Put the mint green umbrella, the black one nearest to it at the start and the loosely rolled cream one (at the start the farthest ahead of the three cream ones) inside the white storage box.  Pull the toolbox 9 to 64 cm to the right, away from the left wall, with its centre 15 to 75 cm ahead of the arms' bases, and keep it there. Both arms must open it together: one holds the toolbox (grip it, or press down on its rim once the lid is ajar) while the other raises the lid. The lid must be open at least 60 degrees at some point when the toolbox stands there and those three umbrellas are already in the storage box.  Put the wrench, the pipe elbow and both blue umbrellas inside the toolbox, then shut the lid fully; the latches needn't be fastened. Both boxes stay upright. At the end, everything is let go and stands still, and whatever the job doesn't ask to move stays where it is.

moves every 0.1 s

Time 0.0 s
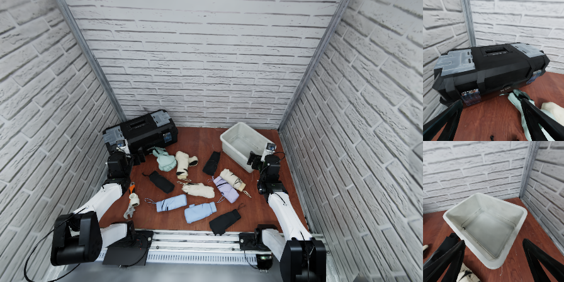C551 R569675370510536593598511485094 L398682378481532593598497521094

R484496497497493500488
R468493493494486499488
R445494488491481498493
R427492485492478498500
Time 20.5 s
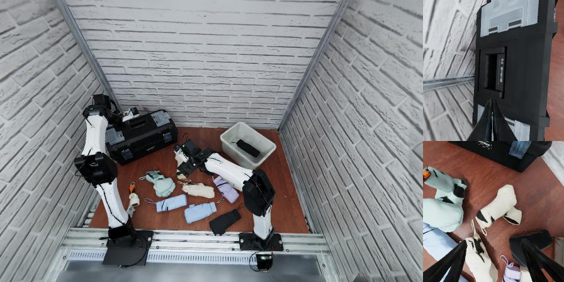C551 R470693362462584538560491579089 L385672417511581558549546426000

R432532469491504501500 L498512524509515504500
R437535469492504500500 L500504520509509501500
R441537469492504498500 L500500517508506499500
R450536472493504496500 L500500516507505498500
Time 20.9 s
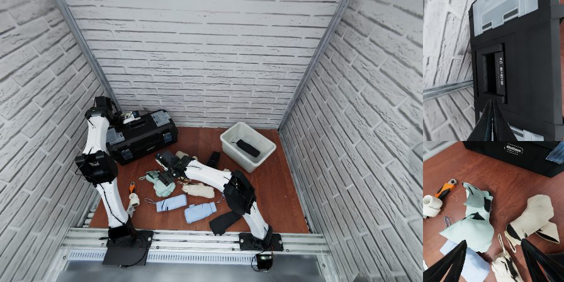C551 R447699352458584533561499579089 L385675419512580558541549424000

R456534476494504496500 L501496515507504498500
R477528485496504495500 L500497513506503498500
R494523493497504494500 L499499510504502498500
R505519499498503493500 L499499507503501499500
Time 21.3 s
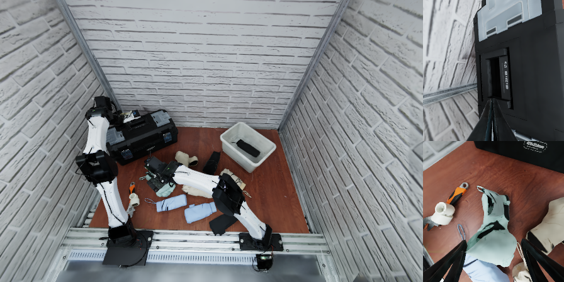C551 R437702346458585531562502578089 L385675422515577562540552425000

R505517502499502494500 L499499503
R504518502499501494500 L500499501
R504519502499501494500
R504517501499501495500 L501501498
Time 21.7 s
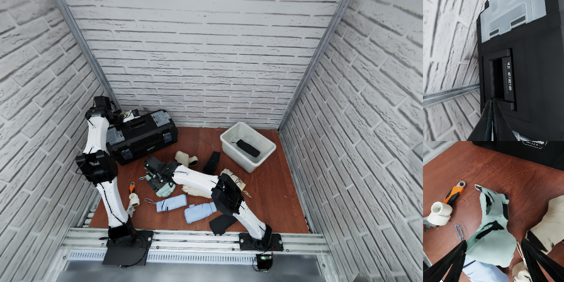C551 R438705347461587531563501577089 L385674423516576563540554426000

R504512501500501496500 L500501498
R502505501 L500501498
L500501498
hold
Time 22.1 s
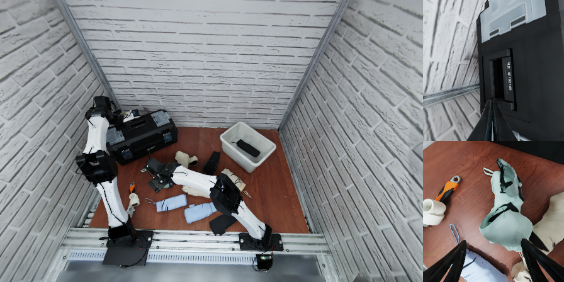C551 R439707347463588531564499577089 L385674423516576563540554426000

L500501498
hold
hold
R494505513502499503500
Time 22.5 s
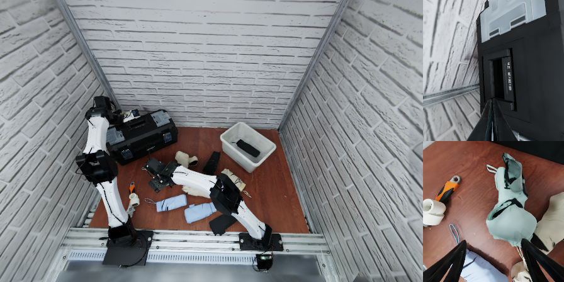C551 R438707347463588531564499577089 L385674423516576563540553426000

R489509527503499506500
R484513539505499508500
R482513546507499510500
R480509548508498511500
